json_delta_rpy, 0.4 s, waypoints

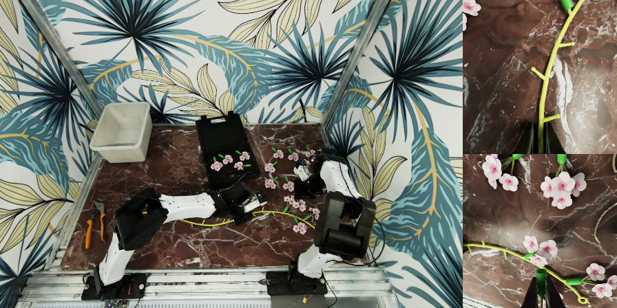R 282 -348 83, 5 24 -97, 8 -97 -23, 9. L 247 -162 14, 17 -54 -83, -95 -30 0, 14. Camera -99 -74 880, 60 -2 -80, -2 -100 1

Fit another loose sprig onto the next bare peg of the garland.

{"right": {"position": {"x": -44.4, "y": 42.1, "z": 4.6}, "rotation": {"roll": 2.1, "pitch": -0.2, "yaw": 1.3}, "grip": 0.04}, "left": {"position": {"x": -2.1, "y": 3.9, "z": -2.6}, "rotation": {"roll": 1.0, "pitch": 0.6, "yaw": -0.1}, "grip": 0.00}}
